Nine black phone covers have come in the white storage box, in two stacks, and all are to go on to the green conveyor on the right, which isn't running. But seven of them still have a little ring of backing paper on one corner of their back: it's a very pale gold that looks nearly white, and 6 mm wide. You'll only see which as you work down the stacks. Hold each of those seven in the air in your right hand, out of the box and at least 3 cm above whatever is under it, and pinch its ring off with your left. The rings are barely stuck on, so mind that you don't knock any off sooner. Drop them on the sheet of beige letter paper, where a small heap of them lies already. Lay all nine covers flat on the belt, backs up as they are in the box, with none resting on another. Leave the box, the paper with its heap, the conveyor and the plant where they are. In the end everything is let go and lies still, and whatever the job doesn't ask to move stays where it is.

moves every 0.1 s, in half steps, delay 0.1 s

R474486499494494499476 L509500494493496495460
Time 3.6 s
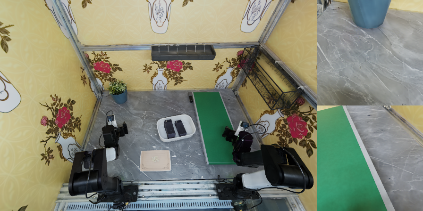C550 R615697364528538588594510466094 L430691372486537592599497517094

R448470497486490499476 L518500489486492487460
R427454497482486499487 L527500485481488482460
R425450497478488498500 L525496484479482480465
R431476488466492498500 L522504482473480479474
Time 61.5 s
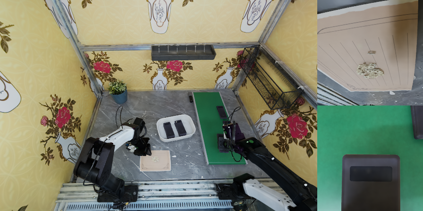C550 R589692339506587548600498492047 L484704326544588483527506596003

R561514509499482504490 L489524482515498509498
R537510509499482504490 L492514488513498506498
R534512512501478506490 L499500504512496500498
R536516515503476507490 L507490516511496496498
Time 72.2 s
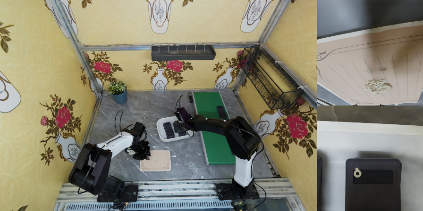C550 R533709376488587547597500525069 L482708324540591488526501597019

R503508494
R503508494
R503506494
R503504496
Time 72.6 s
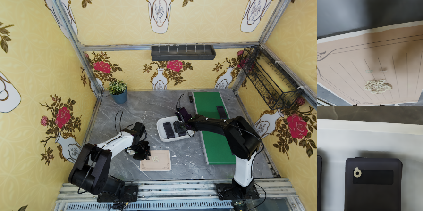C550 R533709376488588546597500526069 L482708324540591488526501597019

hold
hold
hold
R502500500500502500460
R504500501500502500460
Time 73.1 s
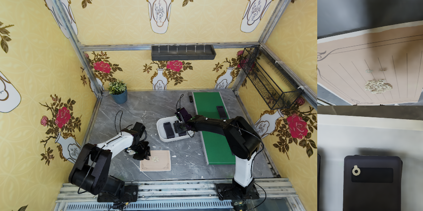C550 R533709376488588546597500526052 L482708324540591488526501597019

R504500501500502500460
R504500501500502500460
R502488500500502500460
R502476500500502500460
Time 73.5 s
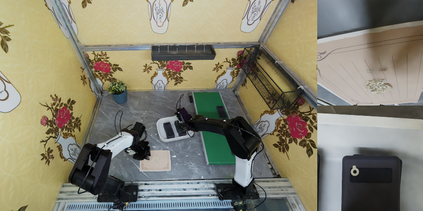C550 R533710376488588546597500526047 L482708324540591488526501597019

R503446496
R503416492
R504388491
R501392496506500503490
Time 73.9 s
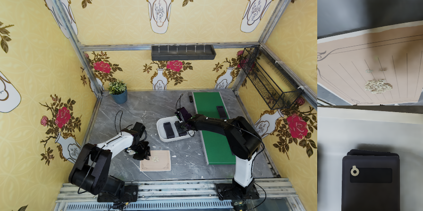C550 R534706374490590543597498526047 L482708324540591488526501597019

R487388469508506503490 L520470526498500487500
R479396437506512503490 L537442551494500475500
R471416415504520501490 L548426570494500468500
R463432412506522503490 L546430569492500468500
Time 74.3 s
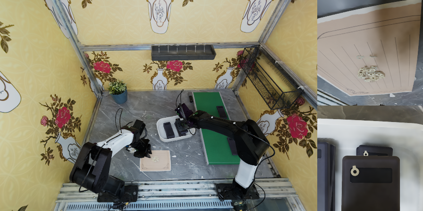C550 R532695369490589544597499524047 L485703328546588488526500597019

R470450419506528503490 L542440550487502471500
R488462445506528503490 L530458528488502477500
R490464443508528503490 L529456532488502477500
R485462438509530504490 L530452536488500476500
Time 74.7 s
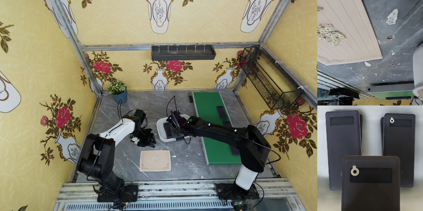C550 R526693356495590544599498516047 L492693337558580485526499596019

R477460427509530504490 L538444549489500474500
R482462440508526503490 L531456540492500478500
R485460447509528504490 L539460531490500478500
R484460444509530504490 L546464527488498477500
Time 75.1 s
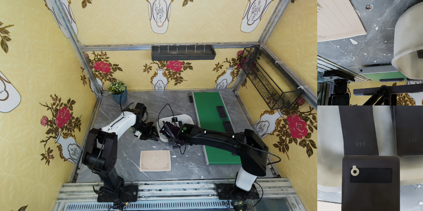C550 R521692344498590545599497510047 L496686343565574483527498596019

R481466438510530502490 L554462530488498477500
R482474442508524501490 L548468527489498480500
R497482469506520499490 L553478512490498486500
R511486494507516497490 L553492501491498492500
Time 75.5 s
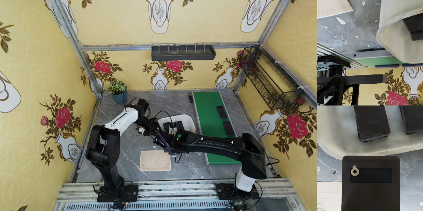C550 R515689333500589546600500500047 L503681347572567481527499596019

R513482506507512497490 L551498499493498495500
R509480508507508497490 L546500504497498495500
R505480507507506497490 L537502509499496496500
R504482509507506497490 L531502510
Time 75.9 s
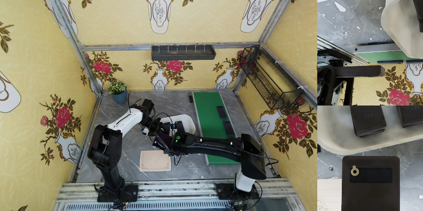C550 R516689333502589546600499497047 L509680345572566479528501596019

R505486507506504499490 L529504509
R506492503 L527504507
R504496501 L525506507
L524508504
